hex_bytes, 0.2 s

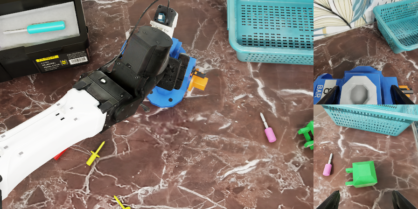R 371 746 243, -11 59 80, 99 -3 16, 75. L 9 670 416, 33 58 74, 92 0 -40, 74. Camera 857, -1 91 41, 100 1 0

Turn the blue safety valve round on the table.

8008008008008008002FE7FB7F87FB8008008002FD
